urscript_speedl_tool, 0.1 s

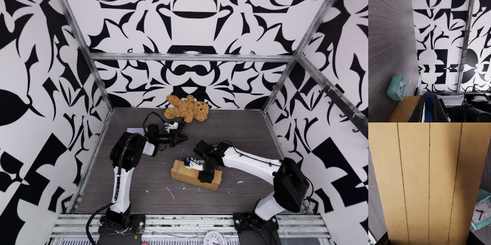R 118 801 324, -15 99 3, 26 1 97, 65. L 29 759 517, 100 1 5, 1 -100 -3, 11. Camera 885, 2 77 64, 100 -3 0

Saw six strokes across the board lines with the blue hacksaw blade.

speedl(in_tool([0.000, 0.000, 0.000, 0.00, 0.00, 0.00]), a=5) # right
rq_move(119) # right
speedl(in_tool([0.001, -0.003, 0.002, 0.00, 0.00, 0.00]), a=5) # left
rq_move(255) # left
